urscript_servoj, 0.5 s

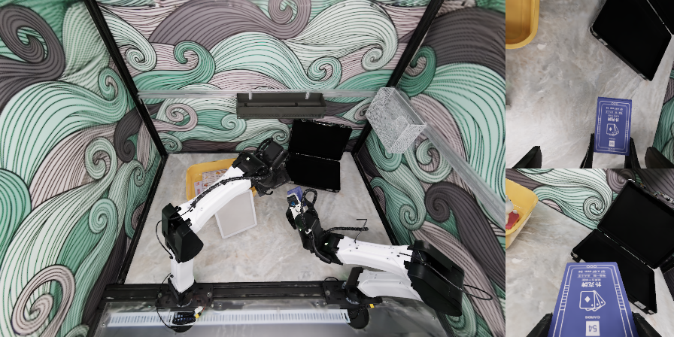R joints 53 71 25 20 49 -9, 288 -128 175, 96 3 -27, 16 -87 47, 60. L joints -47 107 113 -63 -4 -66, 323 -32 264, 41 -35 -84, 23 -85 47, 79. Camera -135 60 891, 65 -1 -76, -1 -100 0
servoj([0.9221, 1.2348, 0.4410, 0.3480, 0.8490, -0.1608]) # right
rq_move(88) # right
servoj([-0.8257, 1.8756, 1.9704, -1.1064, -0.0630, -1.1552]) # left
rq_move(34) # left

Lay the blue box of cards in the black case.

servoj([0.4184, 1.5189, 0.8241, -0.0544, 0.5269, 0.1315]) # right
rq_move(96) # right
servoj([-0.8205, 1.8579, 1.9750, -1.1396, -0.0573, -1.1394]) # left
rq_move(33) # left
